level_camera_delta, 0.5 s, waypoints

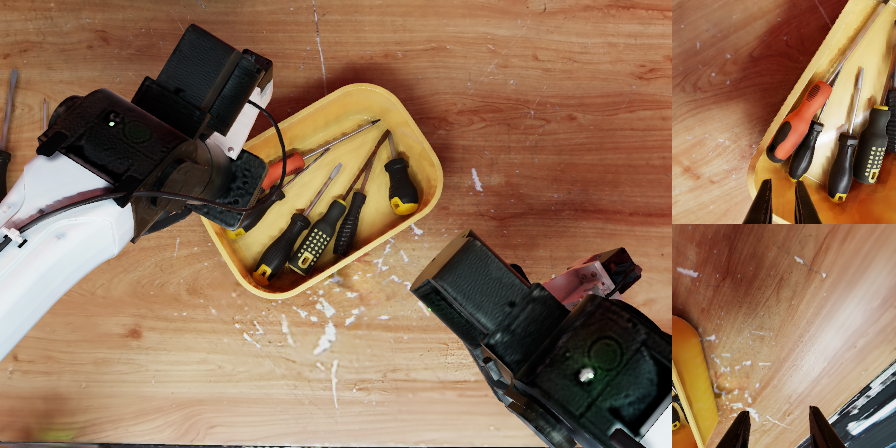R 142 637 16, 0 99 17, 51 14 -85, 40. L -111 665 160, 11 98 16, 89 -2 -46, 15. Camera 757, 0 99 17, 100 0 0

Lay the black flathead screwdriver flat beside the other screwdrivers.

R500500500500500500501 L557501488502510501501
